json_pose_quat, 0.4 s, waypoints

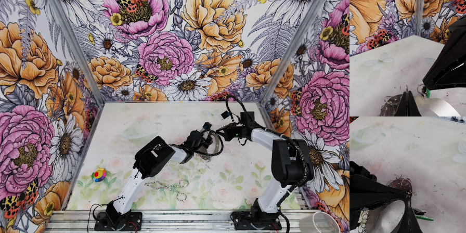R 417 -189 99, 44 66 -61, 68 -69 -25, 1. L 427 -148 82, 70 -69 -19, -71 -71 0, 2. Camera -138 58 886, 65 0 -76, 0 -100 0
{"right": {"position": [0.417, -0.189, 0.099], "rotation": [0.266, -0.849, -0.291, -0.352], "gripper": 0.001}, "left": {"position": [0.427, -0.148, 0.082], "rotation": [0.243, 0.714, -0.294, 0.588], "gripper": 0.002}}

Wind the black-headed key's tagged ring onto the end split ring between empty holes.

{"right": {"position": [0.427, -0.183, 0.099], "rotation": [0.304, -0.815, -0.354, -0.343], "gripper": 0.000}, "left": {"position": [0.427, -0.148, 0.083], "rotation": [0.243, 0.713, -0.294, 0.588], "gripper": 0.000}}
